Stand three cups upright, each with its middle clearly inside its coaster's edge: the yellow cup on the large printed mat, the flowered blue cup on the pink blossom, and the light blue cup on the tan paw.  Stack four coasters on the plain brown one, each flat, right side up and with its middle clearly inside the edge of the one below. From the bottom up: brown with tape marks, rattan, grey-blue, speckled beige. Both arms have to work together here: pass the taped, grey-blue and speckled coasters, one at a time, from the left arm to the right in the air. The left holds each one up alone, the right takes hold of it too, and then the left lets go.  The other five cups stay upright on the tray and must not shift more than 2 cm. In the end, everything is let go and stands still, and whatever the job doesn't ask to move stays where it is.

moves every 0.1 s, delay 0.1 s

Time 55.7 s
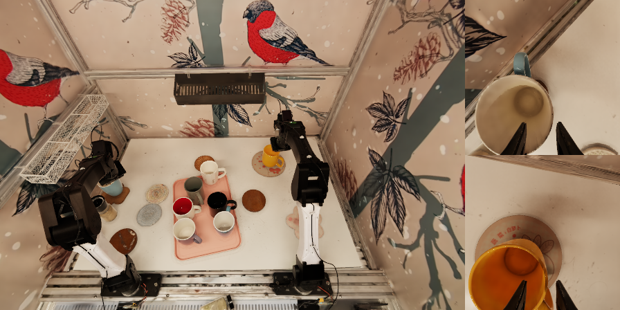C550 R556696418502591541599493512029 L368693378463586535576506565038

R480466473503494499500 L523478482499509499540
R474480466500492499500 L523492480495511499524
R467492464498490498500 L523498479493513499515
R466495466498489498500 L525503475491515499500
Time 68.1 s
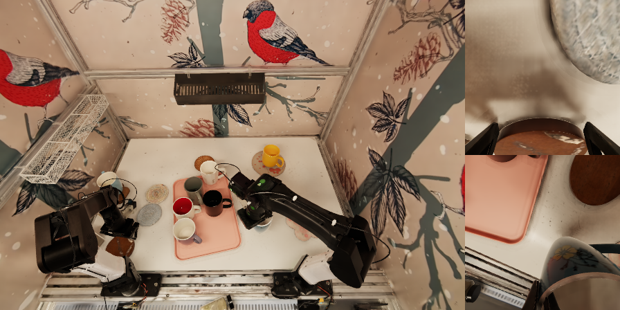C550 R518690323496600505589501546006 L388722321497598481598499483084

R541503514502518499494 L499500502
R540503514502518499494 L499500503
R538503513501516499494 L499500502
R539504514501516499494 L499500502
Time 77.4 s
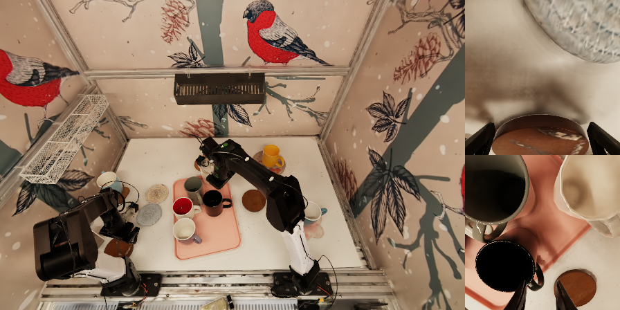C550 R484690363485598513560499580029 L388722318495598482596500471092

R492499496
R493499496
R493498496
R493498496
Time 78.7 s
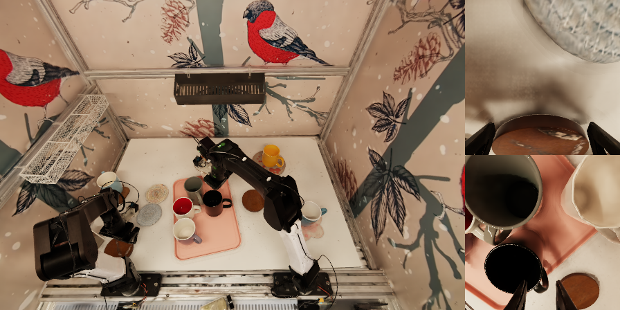C550 R482690362484598511558501582029 L388722318495598482596500471091

R493527506503500502500 L500500500500500500507
R495525505
R495520506503500502500
R496516506503500502500
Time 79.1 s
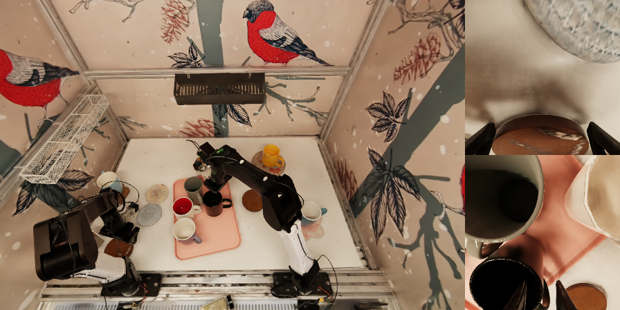C550 R481698362484598511558501582029 L388722318495598482596500471091

R498513504502500501500
R500512501
R502512500500500499500
R503512499
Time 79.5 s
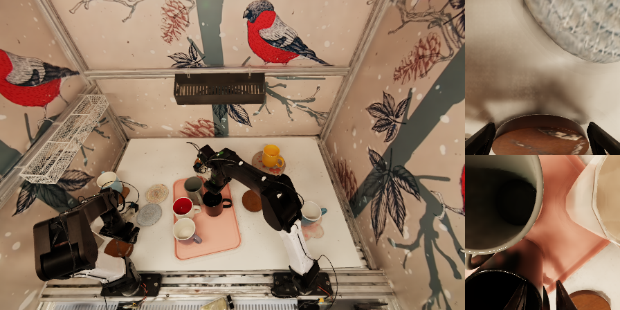C550 R480701363483598511558500582029 L388722318495598482596500471091

R503511498500500499500
R504512498
R503509499
R501505501
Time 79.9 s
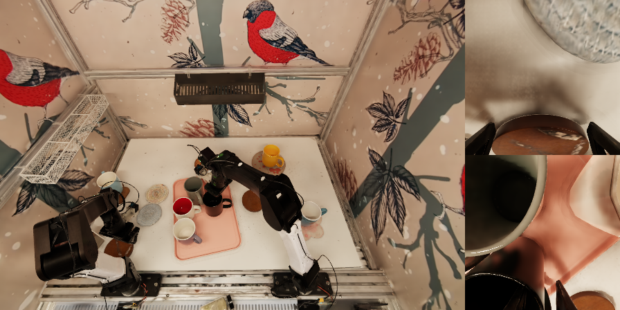C550 R481704362484598510558501582029 L388722318495598482596500471091

R500502502
R501503501
R501503501
R501503501
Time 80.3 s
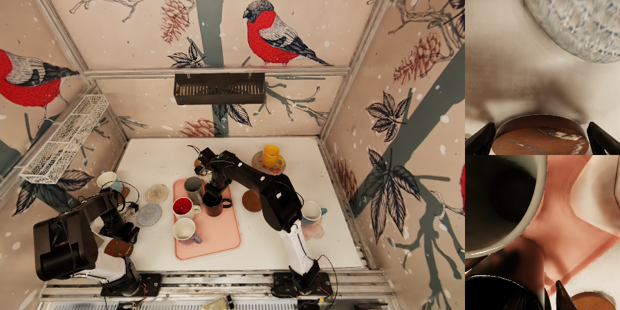C550 R481704362484598510558501582029 L388722318495598482596500471091

hold
R501499501
R501498501
R501497501
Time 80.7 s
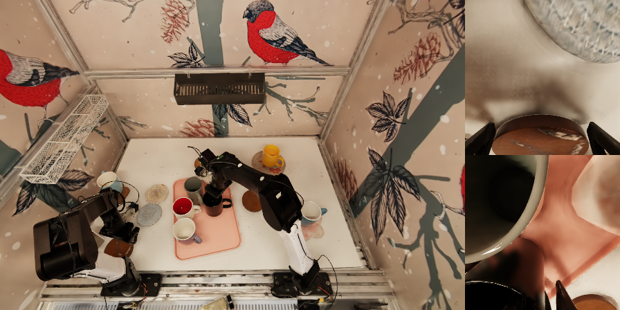C550 R481706362484598510558501582029 L388722318495598482596500471091

R500495501
R500495501
R501495501
R501495501
R500495501
R500495501
R500496501
R500496501
R500497500
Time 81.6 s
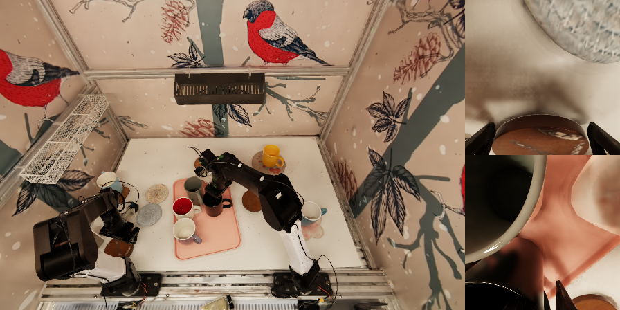C550 R482706362485598511558500582029 L388722318495598482596500471091

R500498500
hold
hold
hold
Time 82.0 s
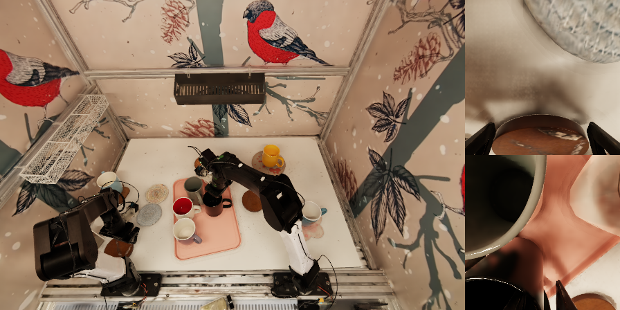C550 R482705362484598511558500582029 L388722318495598482596500471091

R500500500499500499471 L502496500
R500500500499500499471 L503491501
R500500500499500499488 L505483502
R497500501499501501494 L507476504
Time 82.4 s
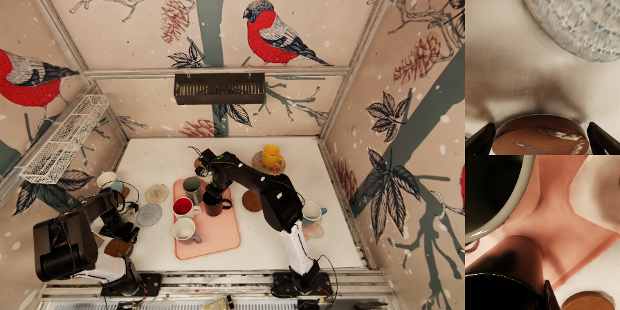C550 R482705362486598511557499582007 L388721318495598482596500471091

R496500502500501502494 L511471510501495498500
R496500502500500502494 L514471513502491495500
R497501501 L520472516502484492500
R497501501 L525473519502480489500
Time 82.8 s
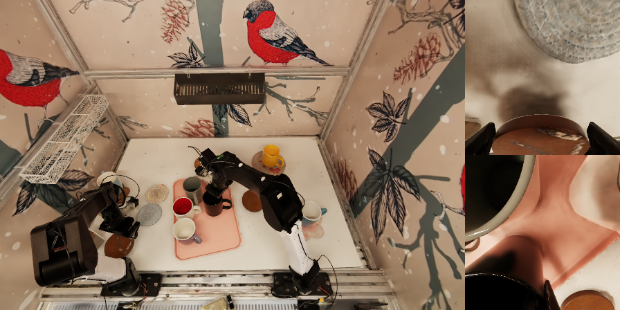C550 R482705362486598511557499582007 L391714322497599484597499474091

R497501501 L528473522502476487500
R497501501 L529474523502474485500
R497497501 L525477523502473484500
R498493501 L522479523502473484500
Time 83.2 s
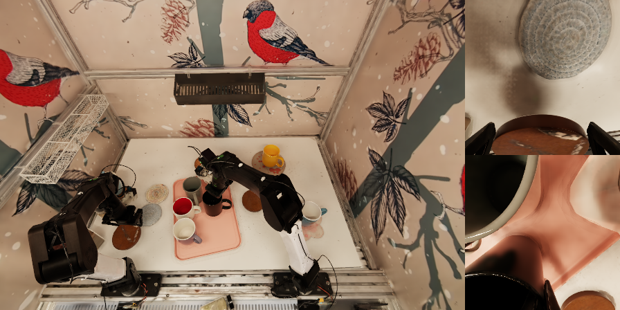C550 R482705362485598511557500582007 L397706329509599490599490494091

R502493500 L519480525502473484500
R508495497 L517480527502473483500
R513499493 L515479529503472483500
R516499491 L513479530503472483500
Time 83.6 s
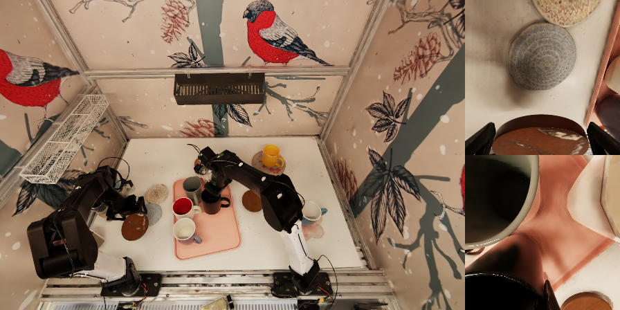C550 R481703363483598512557500582007 L402701336524597497596477517091

R519501490 L513478530504472483500
R518498492 L512478531504472483500
R513496495 L511478532505473483500
R509499496 L510478535506473484500
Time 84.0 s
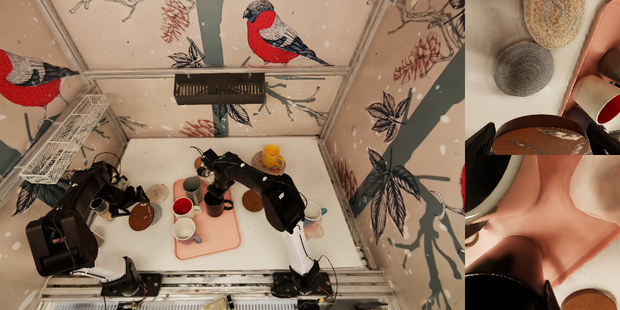C550 R484705361485598510558501582007 L406696343536593507585464539091

R507498496 L507480532506478486500
R507498496 L505482528505482489500
R506498496 L503484522505488492500
R506498496 L501487517505492495500
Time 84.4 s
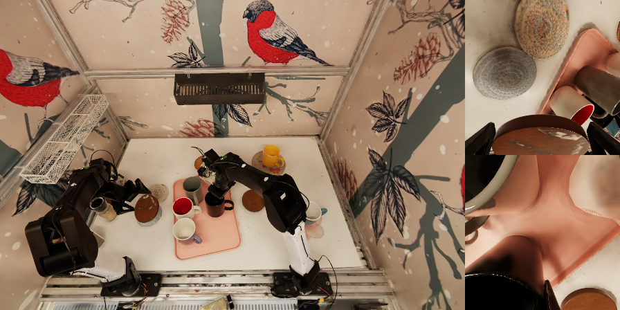C550 R485705361484598510557501582007 L408693348543589516571455554091

R507498496500500499524 L500489514505496496500
R506498496500500499524 L500490512505497497500
R506499497500500499518 L500490511505498498500
R506501498 L499491511505498498500
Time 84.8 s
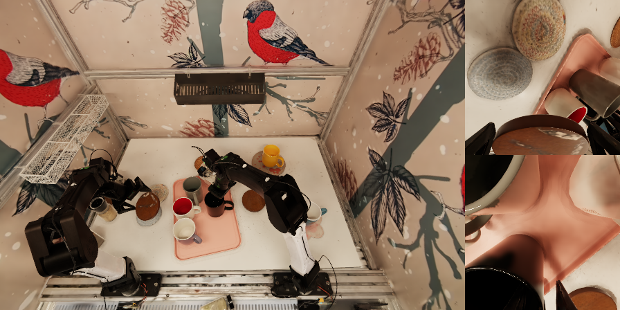C550 R485704360483598511557501582029 L409693349545588518568454557091

R506504498 L499491510504499498500
R504504499 L499493508503499499500
R507496495498500497500 L499497504
R509488491496500495500
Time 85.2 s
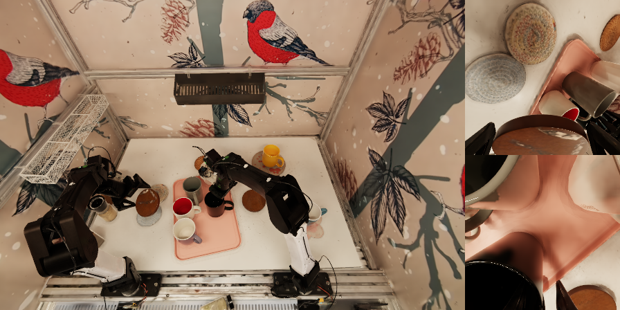C550 R486704360483598511557501582029 L409690352545586522566451556091

R510479491496500495500 L500502499
R507469494497500497500 L500502499
R504460496499500500500 L500502499
R503455495499500501500 L500502499
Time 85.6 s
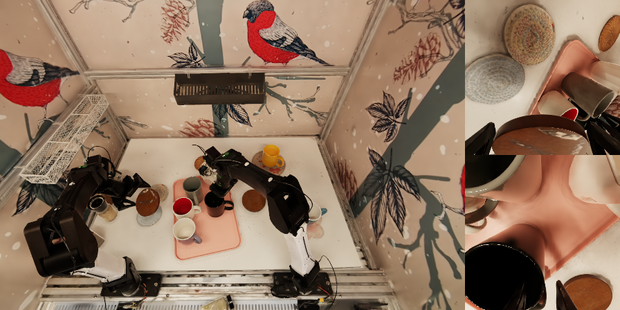C550 R487699359486599508557502582029 L409690352546586522566450556091

R497460496499501504506 L500502499
R491466497498502507506 L500502499
R485479494494504511500 L500502499
R480487492491506514500 L500502499
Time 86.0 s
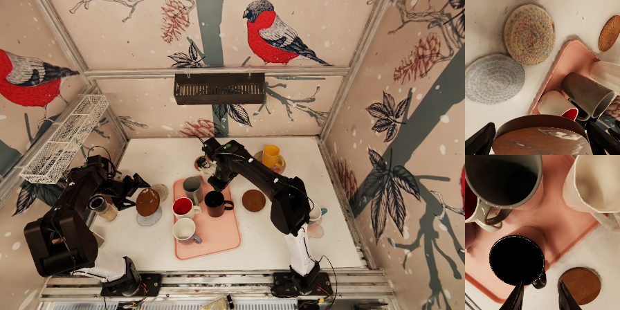C550 R485688359481598509557504582034 L409690352546586522566450556091

R473490490488508517500 L500502499
R466489490487509521500
R460488491487510523500
R458488492486510525500
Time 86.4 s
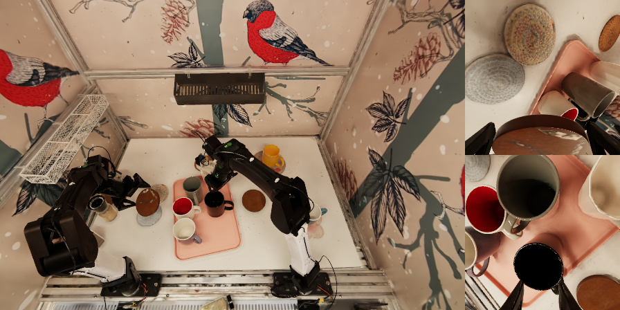C550 R479686356467594501561520577034 L409690352546586522566450556091

R457490490486510525500
R457489490485509526500
R456485490486509527500
R454480492487509528500
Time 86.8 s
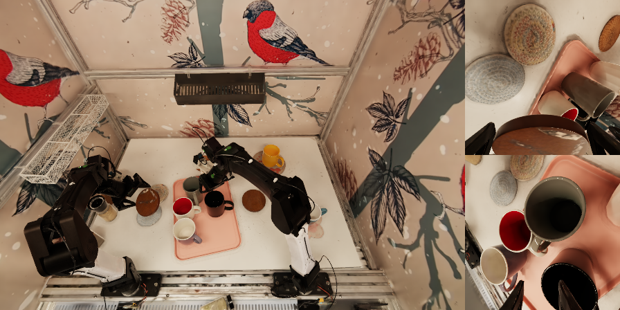C550 R469686354449586494562542566034 L409690352546586522566450556091

R453478492487509528500
R452476492488508529500
R451476491488508529500
R451475491488508529500
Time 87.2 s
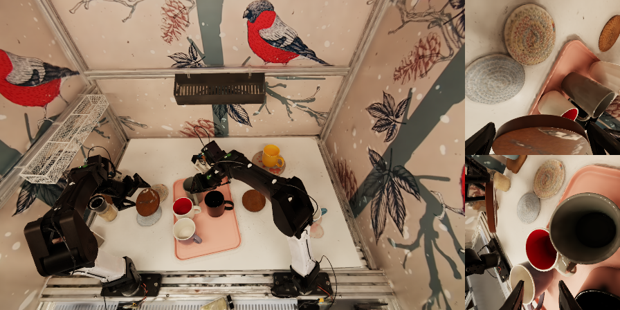C550 R459685352431571490558563552034 L409690352546586522566450556091

R451473493489507528500
R452472495491506527500
R454476496495504522500
R458482497497502517500
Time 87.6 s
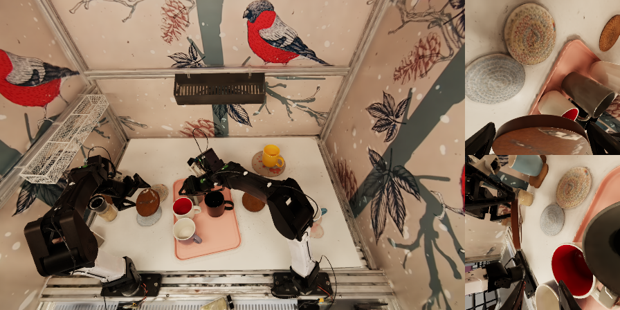C550 R448683349417555490547579539034 L409690352546586522566450556091

R462490498499501513500
R468500499498500509500
R472506500498500506500
R476507501499500504500
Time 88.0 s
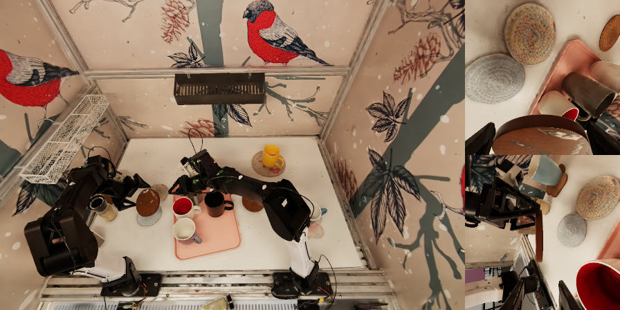C550 R440680348412546491540584537034 L409690352546586522566450557091

R477504501500500504500
R478501503502500504500
R478500504502500504500
R478501505502500504500
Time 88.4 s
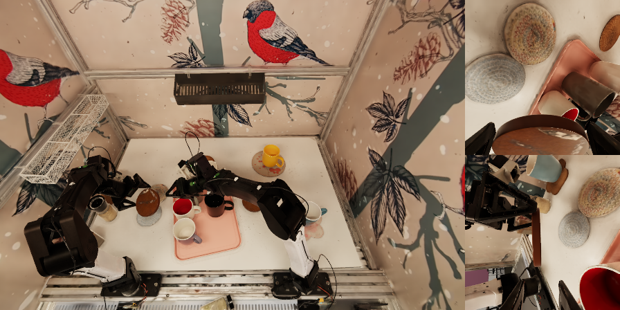C550 R437682347411545489539585535034 L409690352546586522566450557091

R480501504502501504500
R482501504502501503500
R485500504503501503500
R486500505503500503500
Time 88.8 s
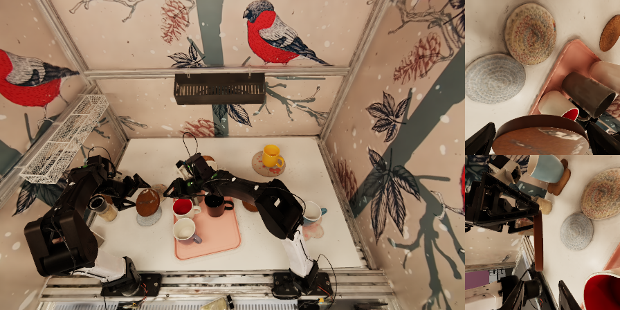C550 R435683346411544489539586534034 L409690352546586522566451557091

R487500505503500503500
R487500505503500503500
R489500504502500502500
R493499502
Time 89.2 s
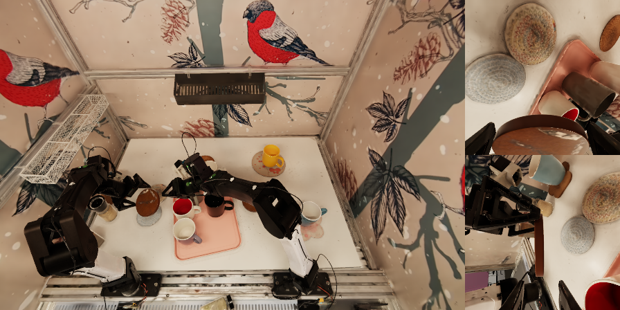C550 R433683347411544490538585536034 L409690352546586522566451557091

R496498501
R499498501
hold
hold
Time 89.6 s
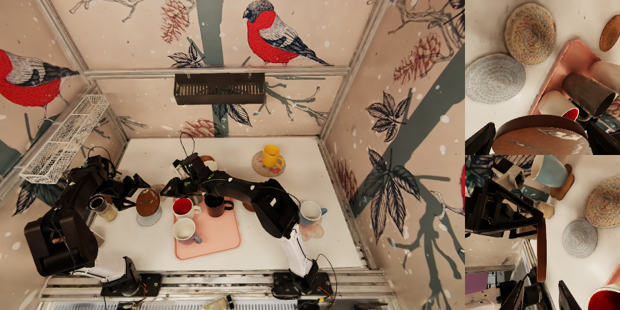C550 R431683348410543491537586537034 L409690352546586522566451557091

hold
R495503499
R489506498499500501500
R485508498
R485509497
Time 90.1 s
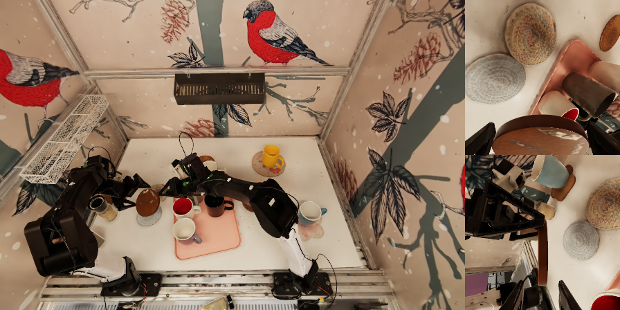C550 R430683348410542490536586537034 L409690352546586522566451557091

R487507498
R490503500
R491502501
R492502501
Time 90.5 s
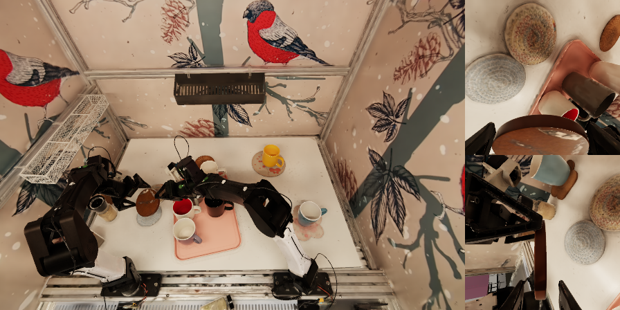C550 R425686347410542490536586536034 L409690352546586522566451557091

R491503500
R492504499
R495503499
R498502500
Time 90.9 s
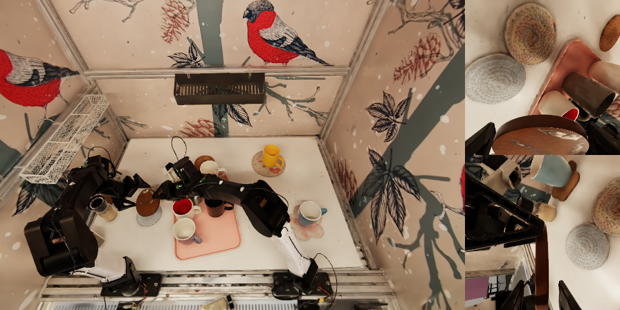C550 R423687347410542490536586536034 L409690352546586522566451557091

R499501501501500500495
R500500501501500500495
R500500500501500500493
R500501500500500500493
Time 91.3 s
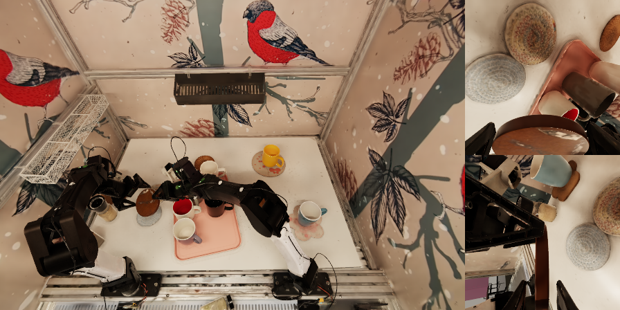C550 R422687347410542490536586536030 L409690352546586522566451557091

R500501500500500500493
R500501500500500500493
R500501500500500500493
R500501500500500500493
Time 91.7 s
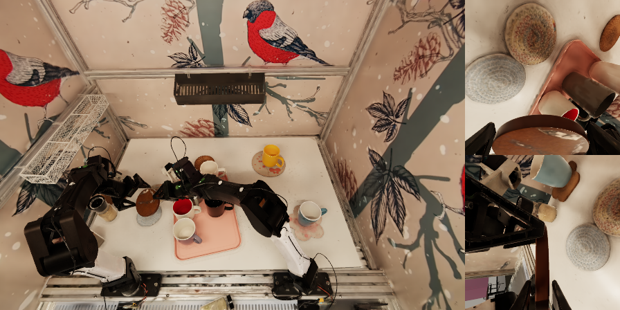C550 R422687347410542490536586536020 L409690352546586522566451557091

R500501500500500500493
R500501500500500500493
R500501499500500500495
R500501499500500500495
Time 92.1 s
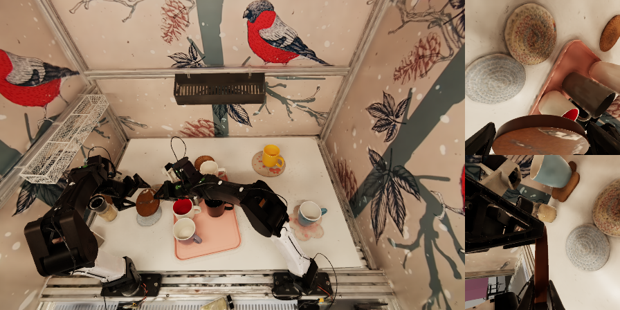C550 R422687347410542491536586536013 L409690352546586522566451557091

R501501499500500500495
R501501499500500500495
R501501499500500500507
hold
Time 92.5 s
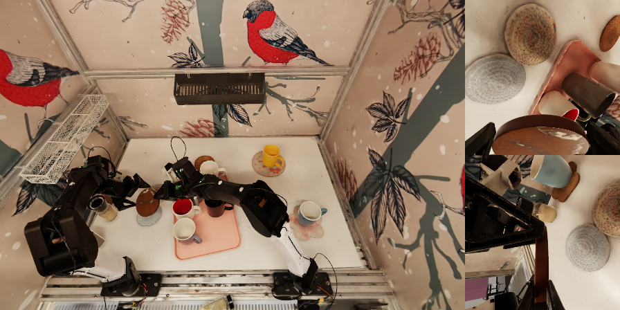C550 R422687347410542491536586536013 L409690352546586522566451556091

hold
hold
L500500500500500500514
hold
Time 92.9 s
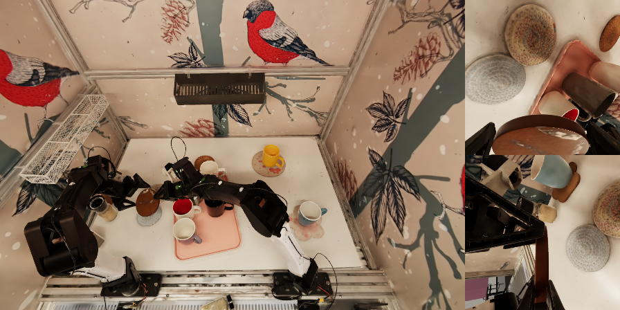C550 R422687347409541491535586537013 L409690352545586522566451556091

hold
hold
R500498500
R500498500
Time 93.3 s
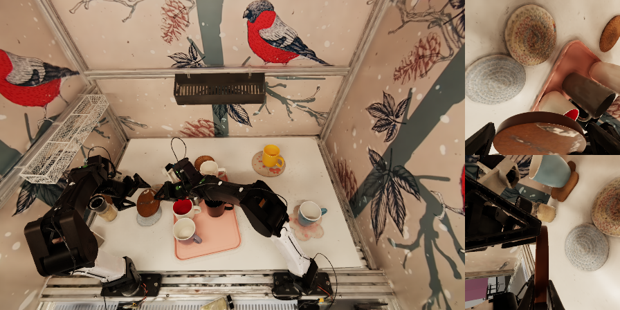C550 R423688347410542491536586536012 L409690352545586522566451556092

R500498500
R508492501 L494494503
R517486502 L487489506
R530480504 L488489512502503500495
R540470505500500500500 L492489517505506502495
R543458510 L499493516506508502493
